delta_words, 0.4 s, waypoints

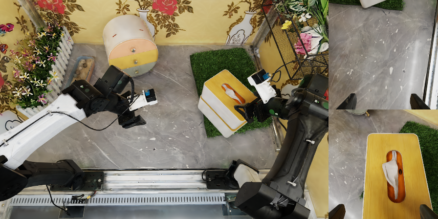R 295 573 332, -41 69 59, 81 -3 58, 93. L -72 632 306, 55 83 12, 22 0 -98, 64. Camera 846, 2 89 46, 100 -2 0

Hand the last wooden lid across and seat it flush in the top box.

R up 1 near 17 tipnear 1 ccw 1 tipleft 1 open 1 L right 0 open 1
